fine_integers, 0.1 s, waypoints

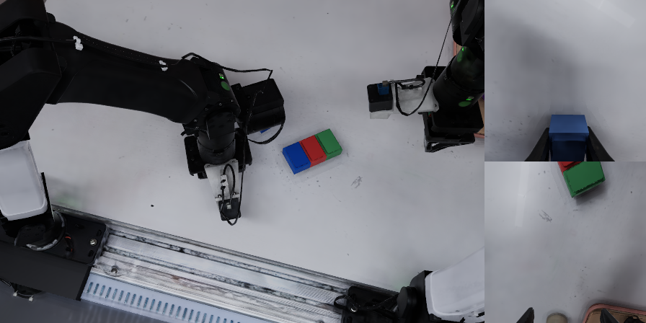R 286 -271 130, -2 0 -100, 98 21 -2, 63. L 180 49 19, 0 1 -100, -43 90 1, 31. Camera -97 -71 720, 40 11 -91, 25 -97 -1
28640,-27051,13038,-19605,-24350,236,6282,18003,4893,1881,-6860,30638,151,3121

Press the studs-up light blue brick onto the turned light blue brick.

28624,-27079,13094,-19642,-24334,213,6372,18759,5020,7131,-6859,30588,242,1656
